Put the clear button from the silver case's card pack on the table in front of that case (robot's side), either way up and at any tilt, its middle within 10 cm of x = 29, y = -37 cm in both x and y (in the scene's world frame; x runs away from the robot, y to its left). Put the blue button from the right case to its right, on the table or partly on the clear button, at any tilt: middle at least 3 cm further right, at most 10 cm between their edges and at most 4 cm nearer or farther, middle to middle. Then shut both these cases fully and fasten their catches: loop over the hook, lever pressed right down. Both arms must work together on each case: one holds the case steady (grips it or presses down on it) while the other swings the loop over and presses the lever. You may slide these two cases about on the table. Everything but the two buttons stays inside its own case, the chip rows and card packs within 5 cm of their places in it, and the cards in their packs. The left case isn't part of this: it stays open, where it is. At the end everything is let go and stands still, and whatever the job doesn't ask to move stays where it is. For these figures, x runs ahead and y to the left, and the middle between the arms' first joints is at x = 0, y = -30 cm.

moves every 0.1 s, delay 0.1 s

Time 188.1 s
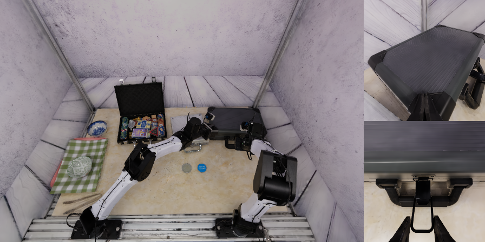C549 R576704386499583556600504495029 L541694410576528559561500421000

R504473535512499496500 L486559487486500516500
R504473532512499496500 L486559486486501516500
R504476530512499497500 L487559486486501516500
R504478529511500497500 L487558486486501516500
R504481528510500498500 L486559487486500516500
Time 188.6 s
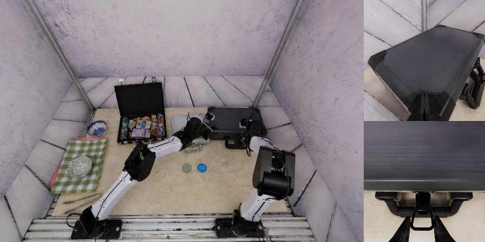C549 R576703391500581559600503496029 L541694410576528559561500421000

R504481524509500498500 L486558487486500516500
R504481520509500498500 L486558487486500516500
R504480517508500498500 L486559487486500516500
R504480516508500498500 L486559487486500516500
R503481515508500498500 L486559487486500516500
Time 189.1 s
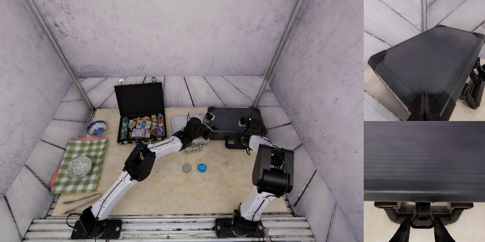C549 R576703393500580560600502496029 L541694410576528559561500421000

R503481515507500499500 L486558486486500516500
R503482514507500499500 L487558486486501516500
R503483513506500499500 L487559486486501516500
R502486510506500499500 L486558486486501516500
R502490508505500499500 L486558487486500516500
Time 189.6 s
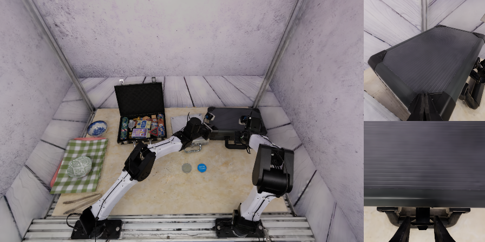C549 R576700396501578563600501497029 L541694410576528559561500421000

R501494505503500499500 L486559487486500516500
R500497501 L486559487486500516500
L486559487486500516500
R501502497 L486559487486500516500
R500502497 L486559487486500516500
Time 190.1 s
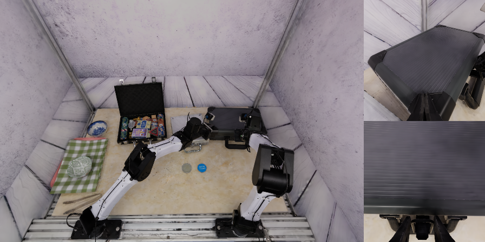C549 R576698398501576565600501497029 L541694410576528559561500421000

R500502497 L486559486486500516500
R500502497 L486559486486501516500
R501502497 L486559486486501516500
R501502497 L486559486486501516500
R500502497 L486559487486500516500
R500502497 L486559487486500516500
R500502497 L486558487486500516500
R501501497 L486559487486500516500
R500502497 L486558487486500516500
R500502497 L486558487486500516500
R500501497499501500516 L486558487486500516500
R501501497499501500516 L486558486486500516500
R499501491499500501509 L487559486486501516500
R496505484498499502500 L486558486486501516500
R494508484497499503500 L486558486486501516500
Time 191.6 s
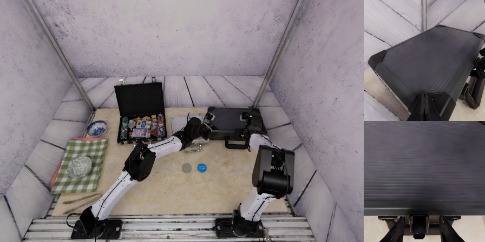C549 R577696398504574568600498496043 L541694410576528559561500421000

R495513484496499503500 L486559487486500516500
R496515487496499503500 L486558487486500516500
R496519485496499503500 L486559487486500516500
R496518486496498503500 L486558487486500516500
R497516489497498503460 L486559487486500516500
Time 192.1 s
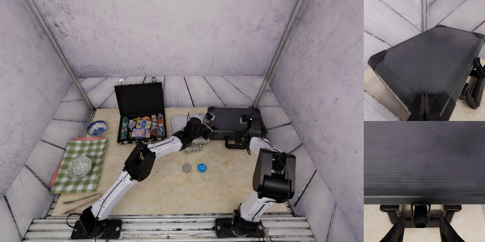C549 R577698393504574567600499495043 L541694410576528559561500421000

R497515493497498503460 L486559487486500516500
R496516494497498503477 L486558487486500516500
R495515494497498503500 L486559486486501516500
R495515493497498503500 L486559486486501516500
R495515493496498503500 L486559486486500516500
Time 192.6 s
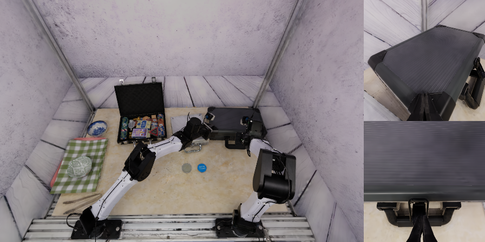C549 R578699393505574568600498495000 L541694410576528559561500421000

R495514493496498503500 L486559487486500516500
R495513494496498503500 L486559487486500516500
R495513494496498503500 L486559487486500516500
R495513494496498503500 L486559487486500516500
R496511495496498503500 L486559486486500516500
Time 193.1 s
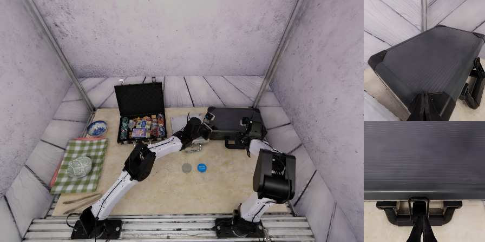C549 R577700393504574567600499495000 L541694410576528559561500421000

R496510496497498502500 L486559486486501516500
R497509497497499502500 L486558486486501516500
R498508497497499501500 L486559486486501516500
R499505497 L486559487486500516500
R500502498 L486559487486500516500
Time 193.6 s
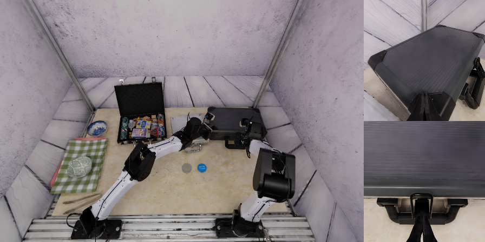C549 R576702392502576566600501497000 L541694410576528559561500421000

L486559487486500516500
L486559487486500516500
L486559487486500516500
L486558487486500516500
L486559487486500516500
R500505500 L486559486486501516500
R500511500 L486559486486501516500
R500516500 L486559486486500516500
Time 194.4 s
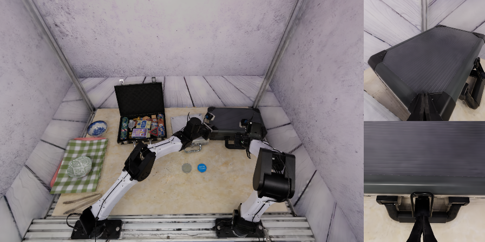C549 R576703391501576565600501497000 L541694410576528559561500421000

R501517502 L486559487486500516500
R501514505 L486559487486500516500
R502510509504501499500 L486558487486500516500
R502509511504501499500 L486559487486500516500
R502508513504501499500 L486559486486500516500
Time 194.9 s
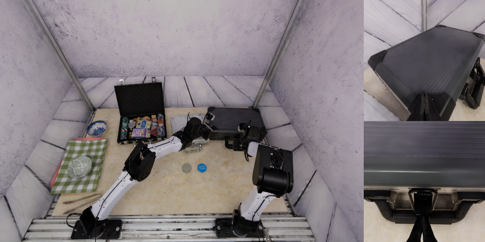C549 R576711390501578563600501497000 L541694410576528559561500421000

R502506514505501499500 L486559486486501516500
R502506515505501499500 L486559486486501516500
R501503513505501499500 L486559486486501516500
R501501514505501499500 L486559487486500516500
R502501514504501499500 L486558487486500516500
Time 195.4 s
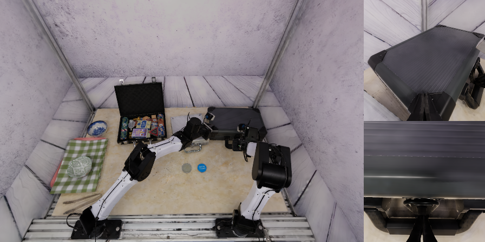C549 R576714393501577564600501497000 L541694410576528559561500421000

R502500513504501499500 L486558487486500516500
R502499514503501499500 L486558487486500516500
R502497515 L486559487486500516500
R502496513 L486558487486500516500
R502495511502502499500 L486559487486500516500
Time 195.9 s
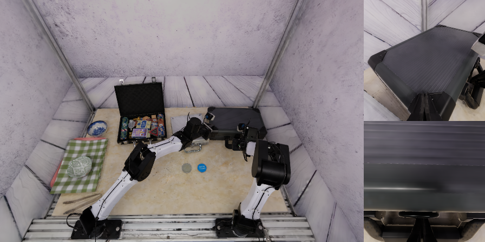C549 R577715395501576565600501497000 L541694410576528559561500421000

R501494509502502499500 L486559486486501516500
R501494508503502499500 L486559486486501516500
R501494508 L486559487486500516500
R500495507 L486559487486500516500
R500495507 L486559487486500516500
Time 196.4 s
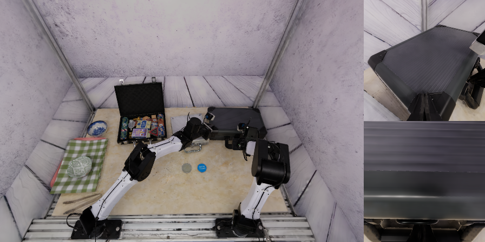C549 R577715395501576565600502497000 L541694410576528559561500421000

R501495507 L486559487486500516500
R501496505 L486559487486500516500
R502496505 L486558486486500516500
R501495505 L486559486486501516500
R501495505 L486558486486501516500
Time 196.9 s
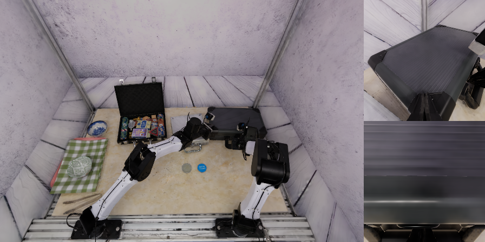C549 R577715396502576565600501496000 L541694410576528559561500421000

R501495505 L486559486486501516500
R501495505 L486559487486500516500
R501495505 L486559487486500516500
R501494496503499499514 L489544490488500514500
R500492488503499499505 L492529492489500512500
R500492486503499499500 L493527492489500512500
R499485475505500500517 L495514494491500509500
R498482465505499500524 L498499497494501506500
R498487464503499500514 L499495498496501505500
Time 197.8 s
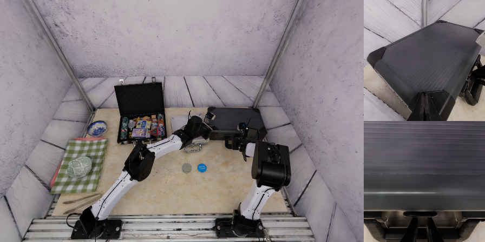C549 R576711393503571570600500495023 L541694410574535557561499421000

R498487465504499501536 L491485493498500503500
R496488466504498501536 L481480488499500501500
R494489461503498502519 L473473484
R495492470502498501500 L467458482501499499514
R495498480500497502500 L465452482503499497508
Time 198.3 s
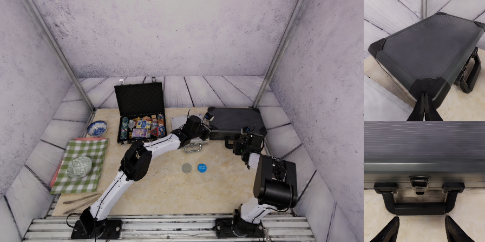C549 R577702384505564577600499494059 L535694405572542555561499421002

R495507485497497502500 L461449484504498496505
R495513484495497502500 L471452492505498495500
R495513484495498502500 L469457492505498495507
R495513484495498502500 L466465489504497496508
R496510487496499502500 L457473483502497499505
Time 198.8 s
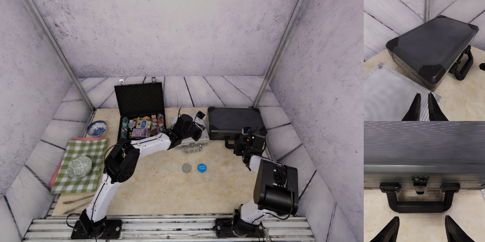C549 R577703382504564577600500496059 L523686399570543556563498423013

R497505491497499501500 L467471489503498498500
R498502495 L467467490504497497510
R499502496 L464468488504497497510
R499503497 L456474482503497498506
R500503498 L466474488503497498500
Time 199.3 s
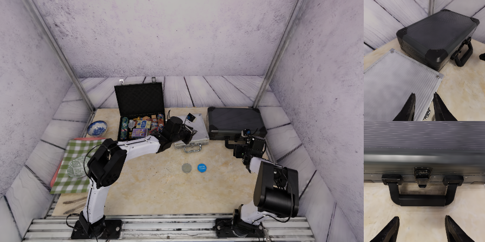C549 R576704380502566575600500497059 L509685393567546558566498425022

L466472489504497498510
L465475487504497498509
L456480481502497500505
L465479487503498499500
L465478488503498499510
